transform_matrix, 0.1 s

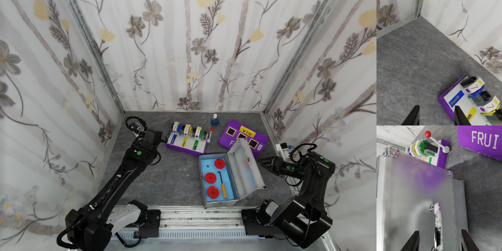R 194 -289 225, 52 67 -53, 0 -62 -78, 45. L 317 264 269, 80 27 -53, 50 -79 36, 37. Camera -127 73 901, 63 -1 -77, -1 -100 1
right matrix: 0.854 -0.002 0.520 0.194 -0.407 -0.624 0.667 -0.289 0.323 -0.782 -0.534 0.225; gripper: 0.045
left matrix: 0.321 0.503 0.803 0.317 0.557 -0.786 0.270 0.264 0.766 0.360 -0.532 0.269; gripper: 0.037

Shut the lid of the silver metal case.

right matrix: 0.833 0.046 0.551 0.198 -0.417 -0.604 0.680 -0.284 0.364 -0.796 -0.484 0.227; gripper: 0.046
left gripper: 0.038
